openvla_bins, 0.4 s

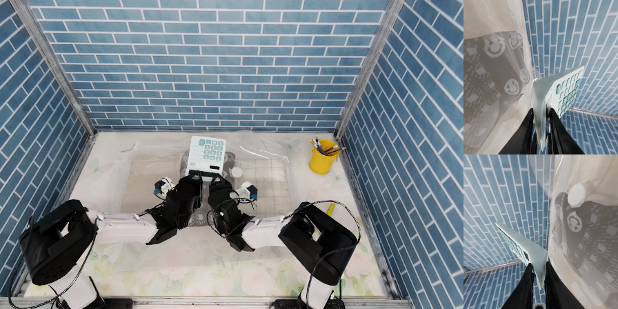R -48 83 867, -18 -62 77, -3 78 62, 20. L -113 74 874, 18 -57 80, 5 -81 -59, 23. Camera 885, 1 -65 -76

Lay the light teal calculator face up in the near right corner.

128 128 128 128 128 129 0 127 128 128 128 128 128 0
